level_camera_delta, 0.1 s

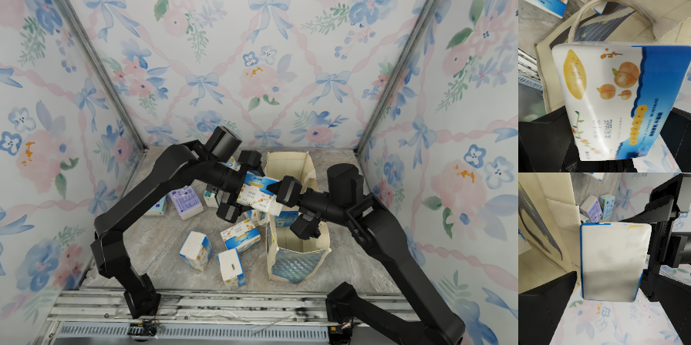R 60 486 330, -72 42 55, -60 -78 -19, 86. L 4 514 347, 69 72 11, 35 -46 81, 72. Camera 867, 1 77 63, 100 -1 0

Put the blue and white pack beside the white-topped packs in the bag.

R493506508500501500498 L500500500500500500459
